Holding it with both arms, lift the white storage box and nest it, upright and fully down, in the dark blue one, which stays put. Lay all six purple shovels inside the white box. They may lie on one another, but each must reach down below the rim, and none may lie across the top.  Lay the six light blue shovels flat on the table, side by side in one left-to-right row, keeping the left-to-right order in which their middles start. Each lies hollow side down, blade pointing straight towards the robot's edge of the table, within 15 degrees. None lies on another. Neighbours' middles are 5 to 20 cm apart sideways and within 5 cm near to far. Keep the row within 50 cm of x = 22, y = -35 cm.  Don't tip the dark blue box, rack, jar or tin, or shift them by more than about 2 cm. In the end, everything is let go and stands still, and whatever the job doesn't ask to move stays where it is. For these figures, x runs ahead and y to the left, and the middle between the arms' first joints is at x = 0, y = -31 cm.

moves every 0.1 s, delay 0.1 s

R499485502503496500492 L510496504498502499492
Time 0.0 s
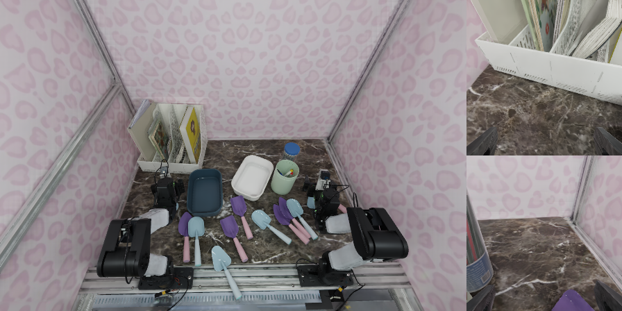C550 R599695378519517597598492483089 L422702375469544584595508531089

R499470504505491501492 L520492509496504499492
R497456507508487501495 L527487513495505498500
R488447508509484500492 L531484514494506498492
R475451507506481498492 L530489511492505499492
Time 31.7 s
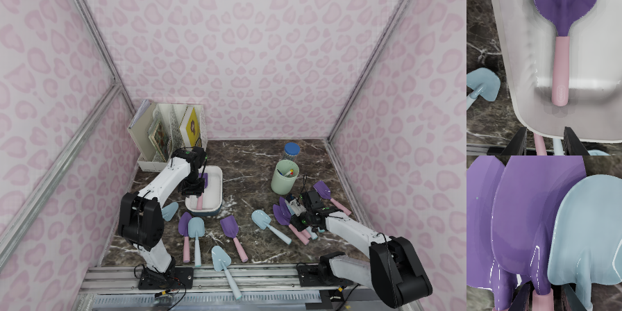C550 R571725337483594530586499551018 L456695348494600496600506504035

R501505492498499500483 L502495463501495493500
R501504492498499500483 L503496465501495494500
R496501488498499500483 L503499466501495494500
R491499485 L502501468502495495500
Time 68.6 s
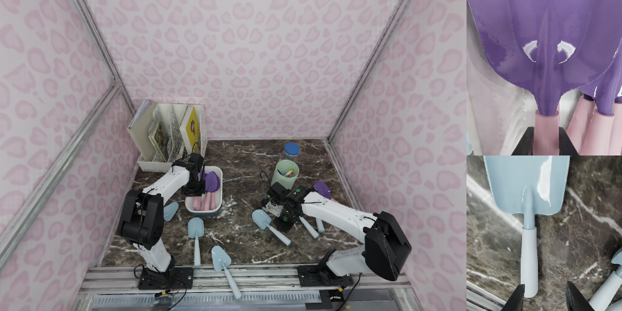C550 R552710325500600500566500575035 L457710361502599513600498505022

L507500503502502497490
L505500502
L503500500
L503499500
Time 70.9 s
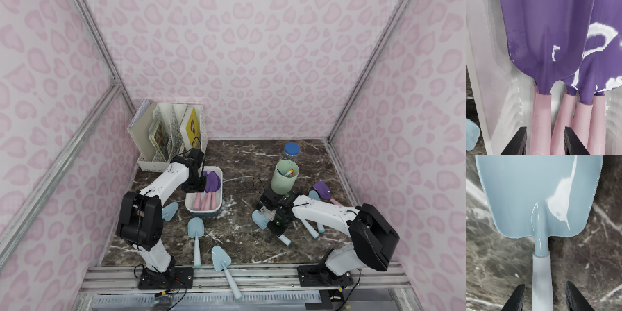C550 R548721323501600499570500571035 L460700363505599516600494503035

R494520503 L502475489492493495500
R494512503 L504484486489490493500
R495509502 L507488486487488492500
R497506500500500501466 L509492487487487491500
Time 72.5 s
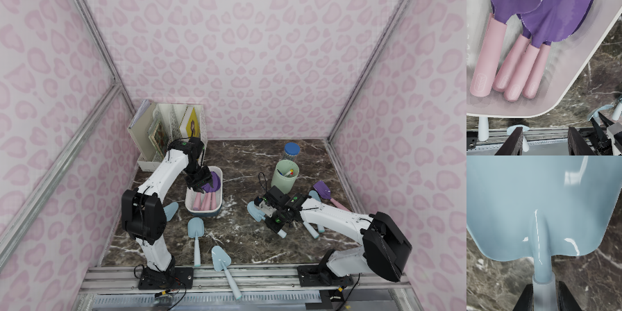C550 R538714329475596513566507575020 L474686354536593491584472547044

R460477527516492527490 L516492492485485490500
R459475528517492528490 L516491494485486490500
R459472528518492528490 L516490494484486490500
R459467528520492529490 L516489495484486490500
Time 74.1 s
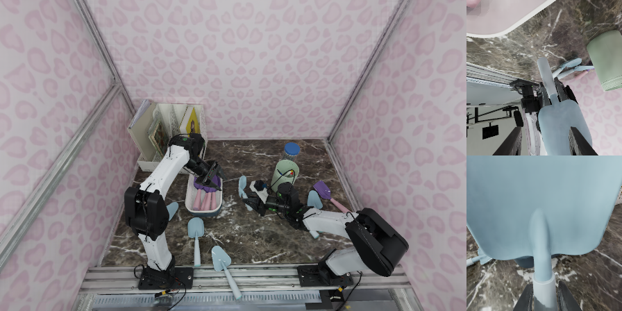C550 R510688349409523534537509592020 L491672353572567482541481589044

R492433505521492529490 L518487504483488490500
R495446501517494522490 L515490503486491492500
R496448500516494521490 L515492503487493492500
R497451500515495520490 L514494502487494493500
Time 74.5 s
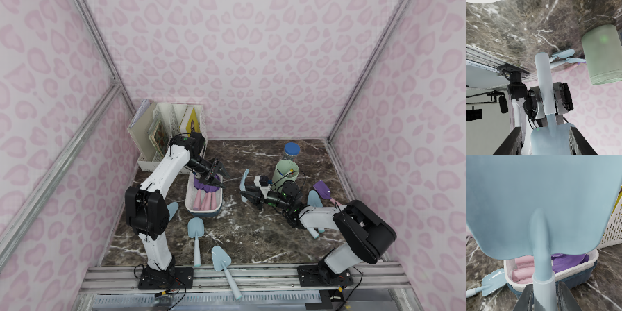C550 R507676351405499531530505595020 L494669354578561482531488594044

R498454503514495519490 L514495502487494493500
R499458503513497516490 L512497502489495494500
R500462502512498513490 L513501500491497495500
R500469501510499509490 L513505498492498496500
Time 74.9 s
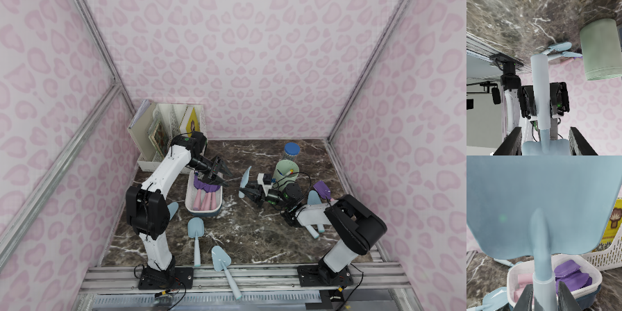C550 R507670351405486527527503596020 L497667355581556483527492596044

R500477502508499506490 L513507497493499497500
R500481503506500505490 L512506497494499498500
R500483503505500505490 L511504497495499498500
R500484503505500504490 L511505497496499498500
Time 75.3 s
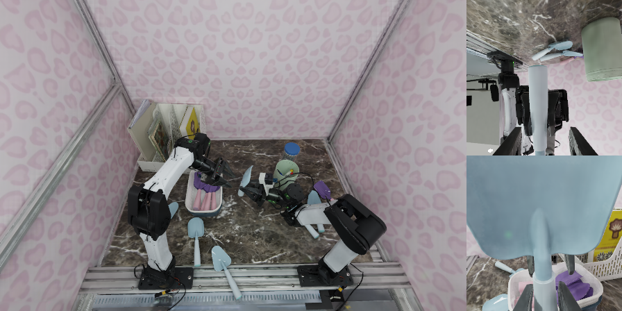C550 R506667350405483525525501597020 L500670354581555481526494596044

R500487503504500503490 L509504496496499498500
R501493502503500502490 L507501497496499498500
R501498501 L504498498497499498500
L503497497497499498500
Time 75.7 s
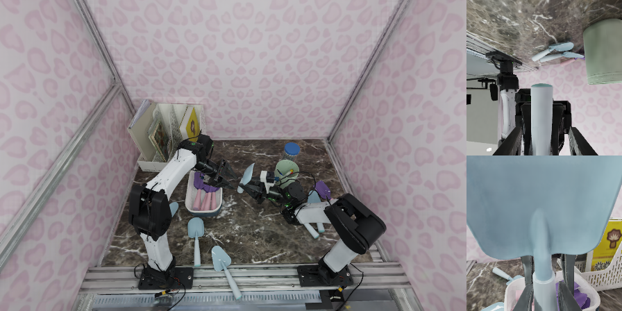C550 R507664351405479524526497597020 L502672354581555481526495596044

L502497497497500498500
L502497496497500498500
L502497496497500498500
L502497496497500498500
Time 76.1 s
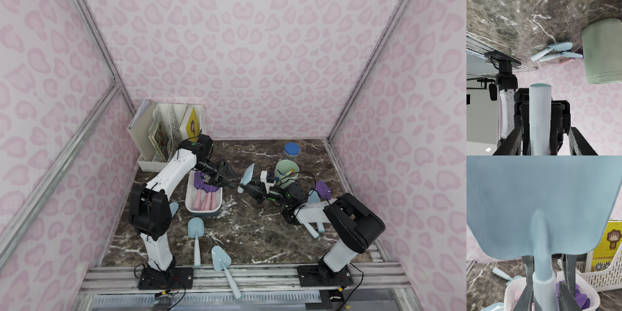C550 R507664351405479524525497597020 L502671354582555481525495597044

L501497496497500498500
L500498497
L500499498
L499500498
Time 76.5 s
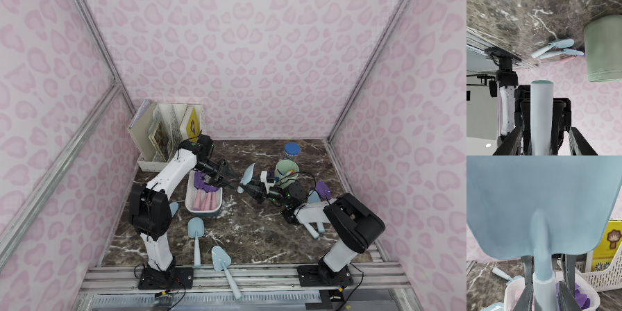C550 R507664351405479524525497597020 L503671354583553480525496597044

hold
hold
hold
hold
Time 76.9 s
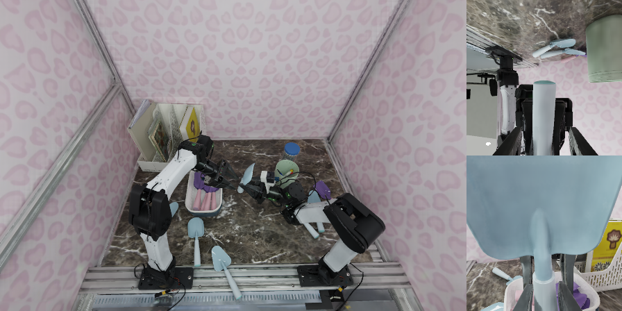C550 R507664351405479524525497597020 L503671353583553480525498597044

hold
L509503496
L520508492
L526511492
L526511497503500500500
L516507506504498500500
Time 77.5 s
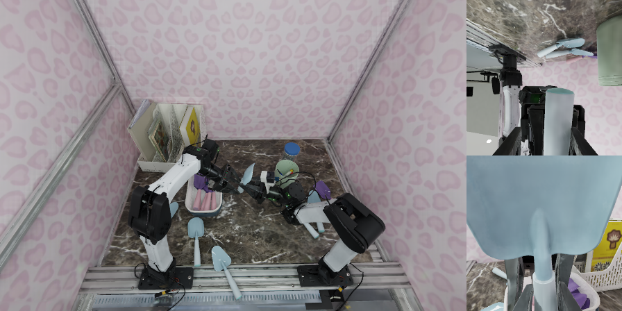C550 R507664351405479524525497597020 L509674349582552477527500596044

L508504508504498500500
L503502509504498501500
L502501508504498501500
L501502506504498501500
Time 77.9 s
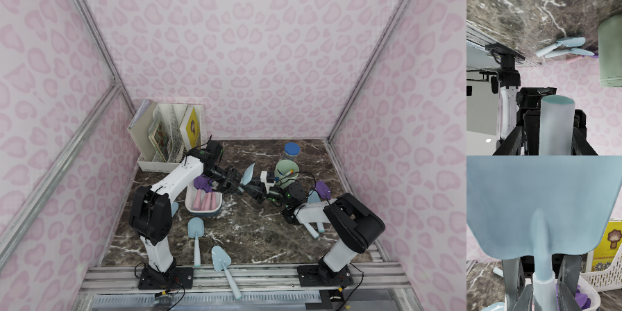C550 R507664351405479524525497597020 L511675349583551477526500596044

L500501506504499501460
L499501505503499501460
R500500502 L499500503502500501477
L499500502501500501478
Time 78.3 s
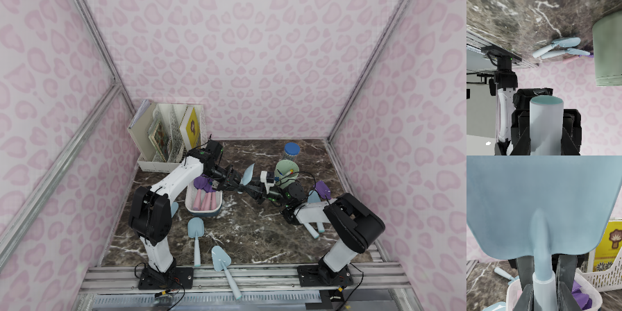C550 R506664351405479523524498597020 L511675350583552480526497597024

L499500502501500501478
L499500502
R500500502500502500526 L499500502
R501500502500502500526 L499500502
R504501500500501500521 L498499502
R507502496 L498497502
R519505491 L495495502
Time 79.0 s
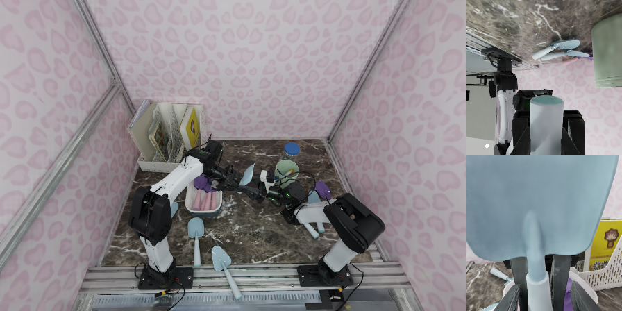C550 R507664353406479526527498596044 L511675350582553480526497597024

R531508486 L492494502
R529518489496500495500 L490497501505504504490
R522521496494503491500 L490501498510508508490
R513525498491503487500 L494508495513512511490
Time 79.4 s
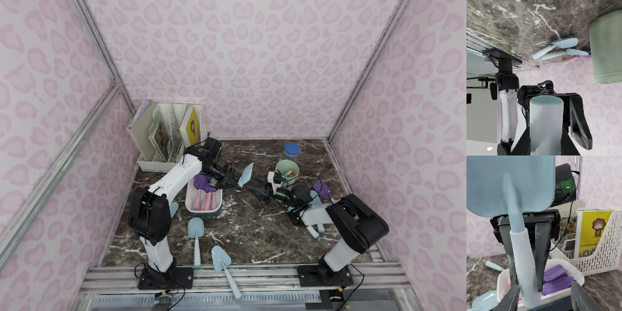C550 R517669355407484533534501594044 L509672351580556481528491596023

R510536499487504484500 L498516493514514513490
R512546500484505482500 L503523490514516515490
R514552500482507481500 L507528489514516516490
R516553497482507480500 L509530491514516516490
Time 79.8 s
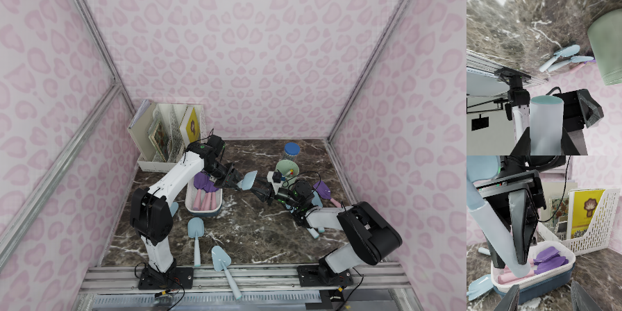C550 R519678357408502540540505591044 L509674348570569481543480588023

R518551494482507480500 L510530493515515516490
R521549491483508480500 L512531495516515516490
R524548489483508480500 L514532496517515516490
R527546487483508480495 L515532498517514516490
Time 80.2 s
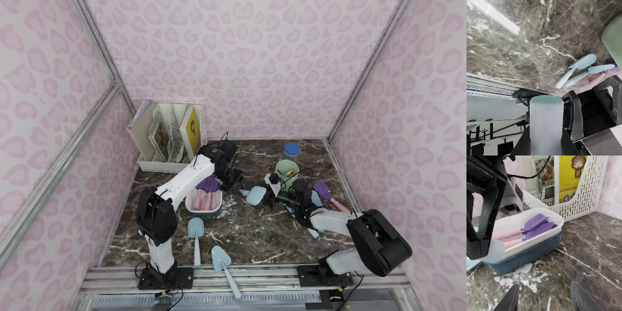C550 R525690357416525547551509586044 L513680343555581482560476576023

R530545485483508480495 L516532499518514516490
R533542483484508480500 L517532501519514515490
R535539481484508480500 L518532501519514515490
R537535480485507481500 L518532502520514515490
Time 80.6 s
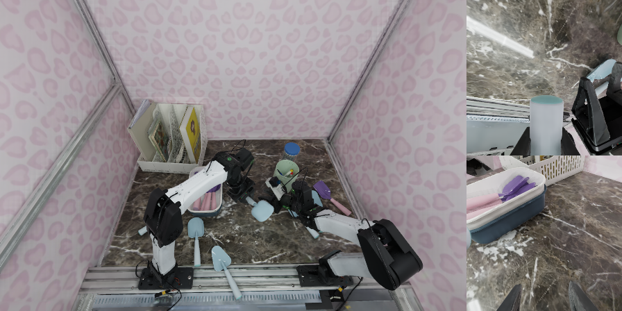C550 R534701356429548551562509578040 L519687340540591488575475561023

R538532479485507481500 L518532502520513515490
R539528478485507481500 L518531503520513515490
R539524478484507481500 L518531503520513515490
R539518478484507482500 L517532503520514515490
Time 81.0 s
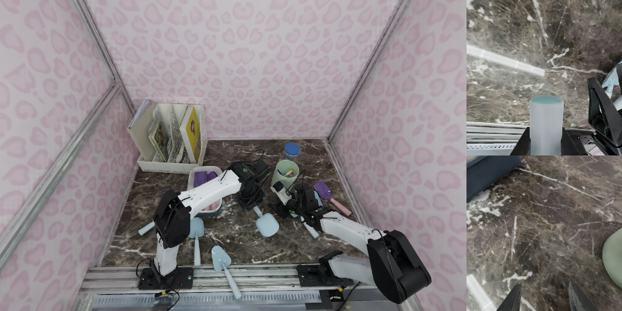C550 R547710351447569550572505569040 L524695337526597499587477544023

R539515478484507483500 L517532503520514515490
R538514475483506484500 L516532504520514514490
R538513473482506484500 L516532505521514514490
R536510472481505485500 L515533506521514514490
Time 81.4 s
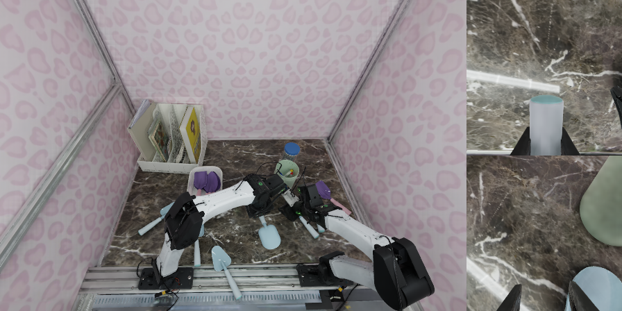C550 R560714347466584542579501562040 L530702334514598512595483525023

R534507472481505486500 L514535506521514515490
R532504472479505487500 L511538506521514516490
R530504472478506488500 L508539507521514516490
R520504476482504492500 L503531508517510512490
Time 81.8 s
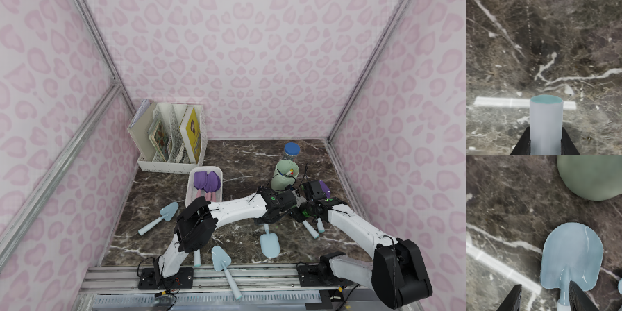C550 R571714343483594530583497555040 L535711333505596528599493508023

R517503476483503494500 L499530510511506509490
R514501478484503495500 L497528511507502506490
R513499481485503496500 L497529510505501504490
R509499483488502497500 L495529508504500504490
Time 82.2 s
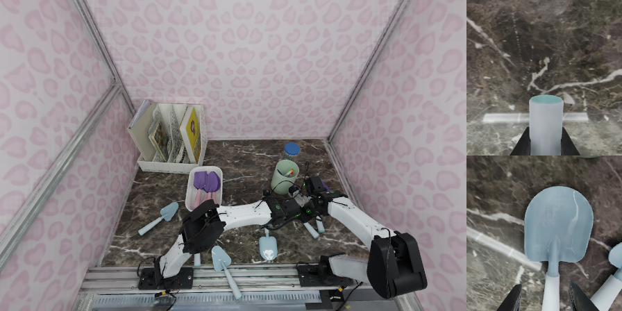C550 R577714340493598518585497552040 L536716334503594535600496502023

R507499483488502498500 L495526506503500504490
R506499484489502499500 L497523506503500504490
R506498486489502499500 L496521505503500504490
R505497487489502499500 L495522504502500504490
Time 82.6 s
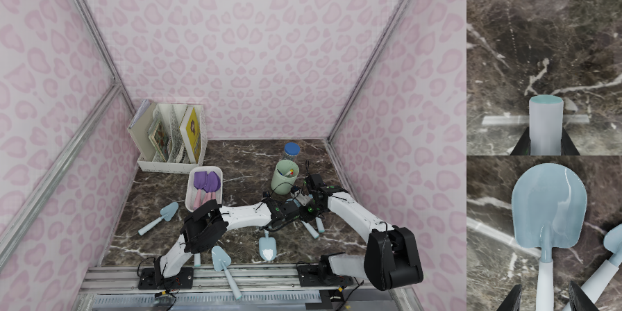C550 R580713338497599511587497550040 L536719335503593536600496502023

R505497487489502499500 L494522504502500504490
R504498486489502499500 L494522503502500504490
R502499486492502500500 L493521503502500505490
R499500487494501501500 L493519503502500505490
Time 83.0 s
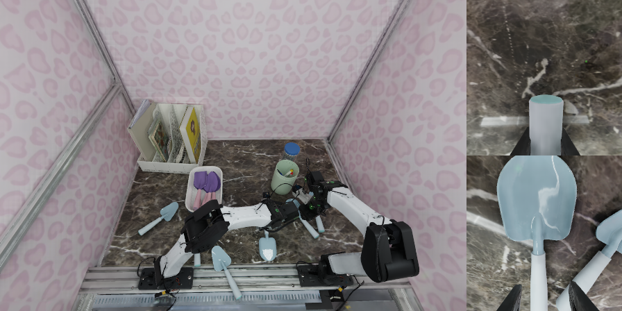C550 R583712337502600504587497549040 L537720335503593536600496502023

R497500489495501502500 L493517504502500505490
R497500490496501503500 L493516504502500505490
R496500491496501503500 L493516503502500505490
R496500492496501503500 L493516503502500505490
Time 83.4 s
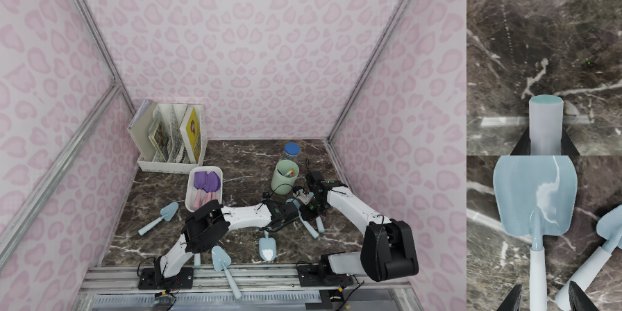C550 R583712336502600503587497549040 L537721335503593537600496502023

R496500493497501503500 L494514502501500504490
R496500495498501503500 L496509502
R496500497499500503500 L499502502
R497500498
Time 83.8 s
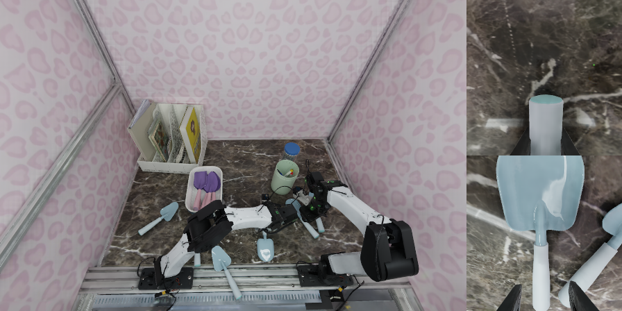C550 R583712335501600500587499548040 L535724335500593537600500501023

hold
hold
hold
hold
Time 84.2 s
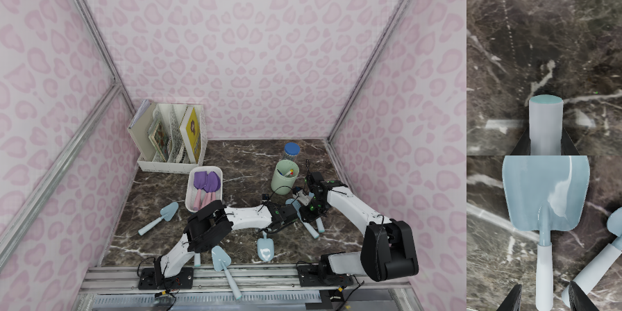C550 R582712335500600500588501548040 L535724335500593538600500501023

hold
R500514501500501500500 L498500500500499500518
R500529501 L498500501500499500518
R500537501 L498497500500499500522
R500539501 L499494497499499500507
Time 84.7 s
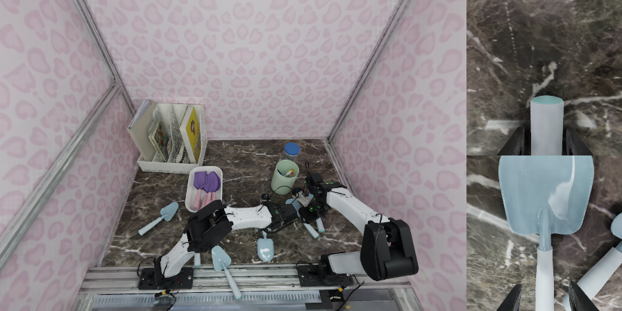C550 R582718334500600498588501548040 L535724336499592538600500502043

R499529505 L500481493499500500505
R499521507503501500500 L501468490
R499514506502501500493 L501459489
R500511503501501500493 L504452490500499497500
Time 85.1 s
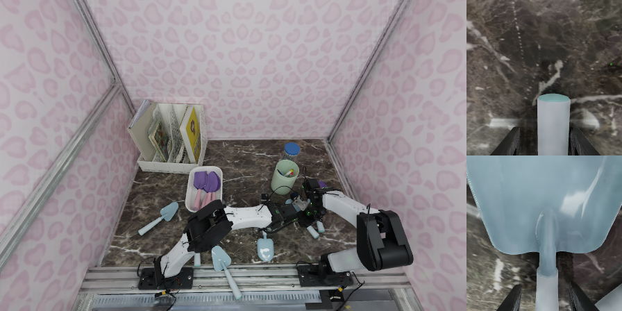C550 R582724335500600500588501548037 L533723335496593537600504502047

R500508500500500500464 L502449493497496492500
R500507498499500499467 L498449496494493489500
R500505497499500499482 L494452499490490487500
R500503496499500499482 L492455503488488485500
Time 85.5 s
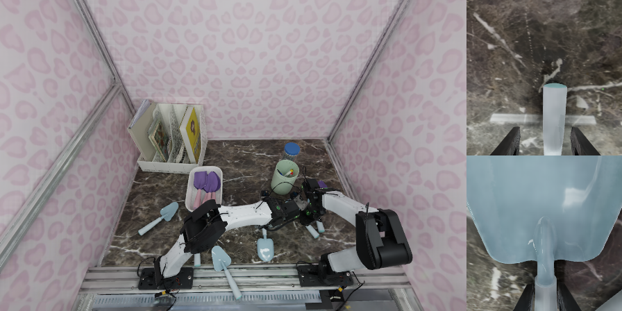C550 R582725335499600501588500548019 L532713335498594534600500506047

R501490496499501499482 L490458505486487485500
R501477496 L490459504486488485500
R488470494504497503490 L492460502486489485500
R475466496510493507490 L493460501486489484500
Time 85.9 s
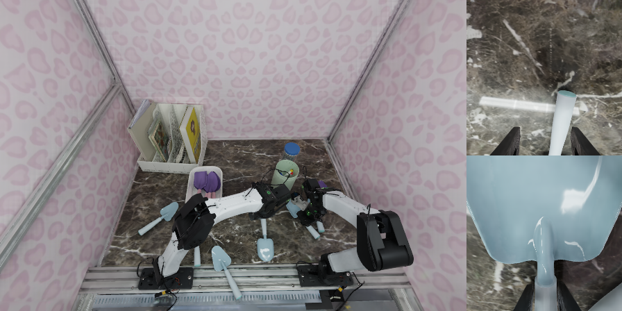C550 R582721334499600501588500547019 L527707339503597522598492521047

R475476495509492508490 L497465498489492486500
R471483498509492509490 L496465499489492486500
R469489501510492510490 L495463500489491485500
R462489508514491512490 L492461503488489484500
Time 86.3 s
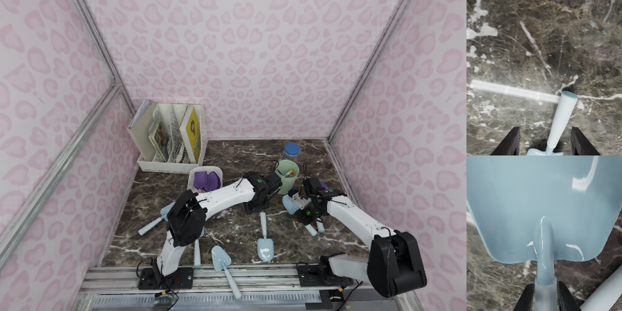C550 R573714334490599512583502555019 L523703342509599512594488531047

R460487517518491514490 L489458506488488484500
R459486528521492516490 L490457504488489483500
R458486533522492516490 L491458502488489483500
R456485536523492517490 L490459500487489483500
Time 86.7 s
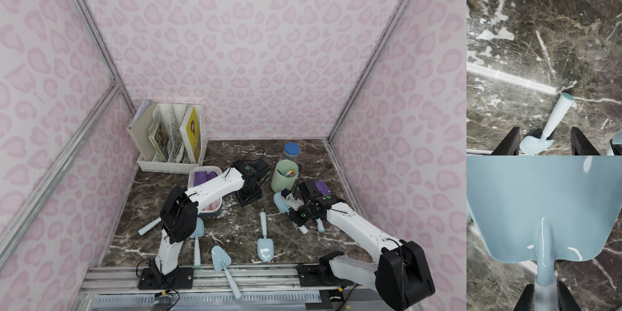C550 R563711337476594525577503563019 L517697347518598503587483546047

R454482538524493518490 L491459500488489483500
R465484531519495514490 L497464497491493486500
R465482531520495515490 L498463496492493486500
R463482531520494516490 L497462497491492485500
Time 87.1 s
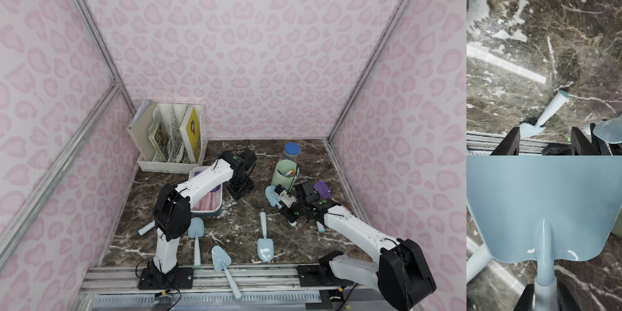C550 R553709345463584538573501568019 L512693350526596496580481557047

R458481530522493519490 L495460498489490484500
R455478530523493520490 L491458502489488483500
R455471529524492522490 L493457501489488483500
R455466528524492523490 L495457498489489482500
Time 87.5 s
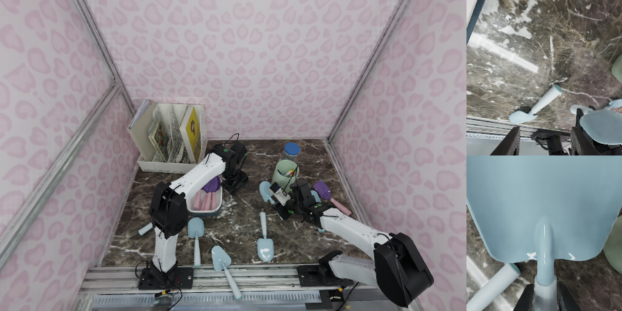C550 R542708350448572547568501573019 L507688353537592490570480568047

R458461525524492525490 L498457498489489482500
R459458520524491525490 L498457498489489482500
R461453516523491526490 L500457499489489482500
R462449513523490526490 L501459500489489482500
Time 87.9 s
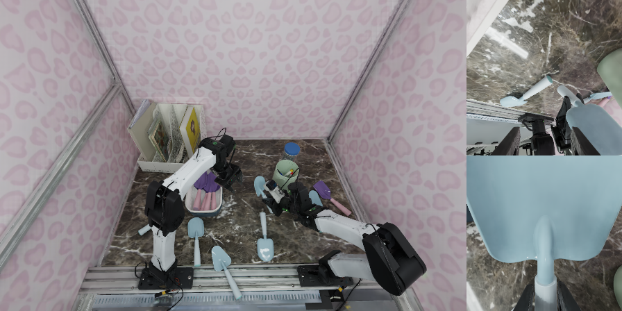C550 R533702355433552553563503578019 L504682356548586486558480579047

R465444511523490527490 L503461500488489482500
R468442509523490527490 L505464500487489483500
R471439507522490527490 L508466501487489483500
R474436505522490527490 L509470503486489483500
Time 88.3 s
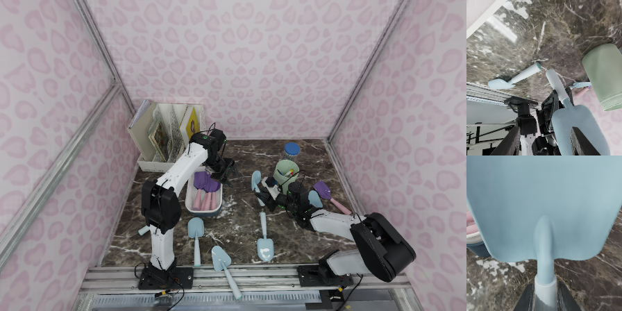C550 R524692359420528553556504583019 L502676359560579486546481587047

R477433504522489526490 L512475504484490483500
R479432504523490526490 L513478505484490484500
R484441503520492521490 L513480502487493486500
R487442503519493520490 L514480500489494487500
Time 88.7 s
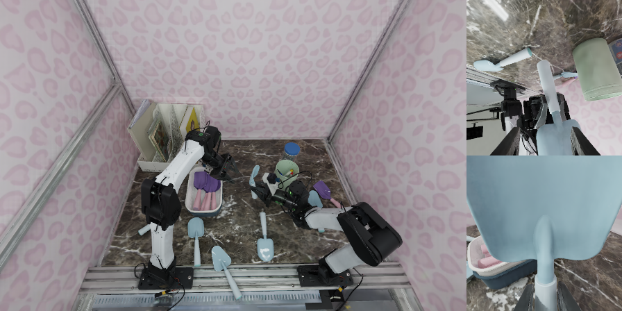C550 R518682360413506548548504587019 L503674362569570483535488593047

R490445502518494519490 L515479502490495487500
R491449502516494518490 L515480503491495487500
R494457501514496515490 L513482503492495489500
R497466499511497511490 L514485500494497490500
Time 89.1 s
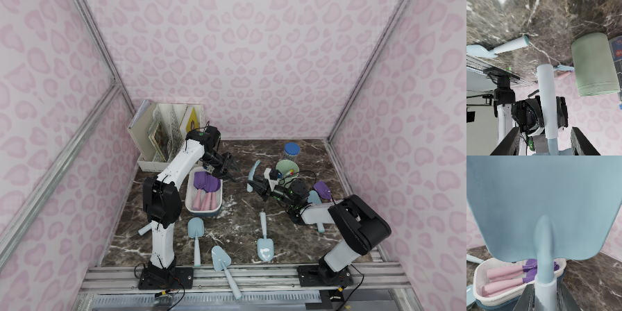C550 R516673362410490543543502590019 L505673363574565482529493595047

R499473499509499508490 L515488498496498492500
R499479500508500506490 L516491496497499493500
R499482501507500505490 L516493494497500493500
R499484501506500505490 L517492493498501494500
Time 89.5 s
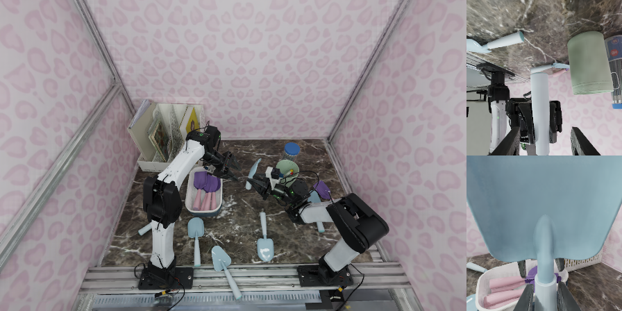C550 R515670361410485541542500591019 L506674365575564483526495596047

R499485501506500504490 L518490491498501493500
R500487501505501504490 L518490491498501493500
R500491500503501503490 L514489491498501494500
R500495501 L511484493499501493500
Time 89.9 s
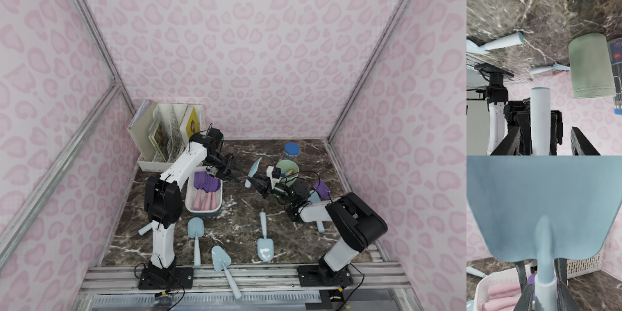C550 R515666361411480540541498591019 L509676364575563483526496597047

L510482493500502493500
L509482492499502494500
R500502501 L509482491499502494500
R500502501 L509482492499502494500
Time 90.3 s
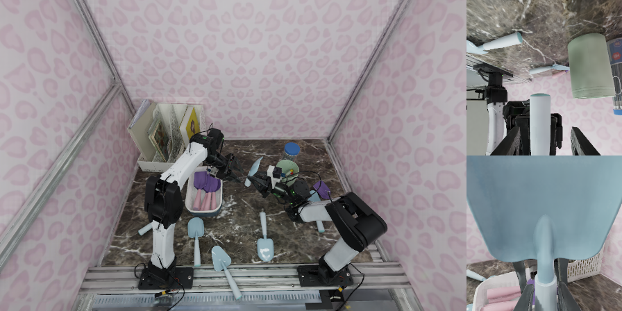C550 R515665361411479540542498591019 L509676365576563483526495597047

R500502500 L508483492499501494500
L506485494500501495500
L503488497501500497500
L501490498
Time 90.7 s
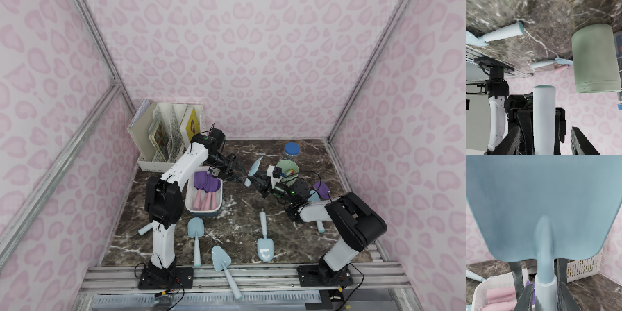C550 R515665361411479541542498591019 L511674363578559481527496596047

L500492500
L500495500
hold
hold
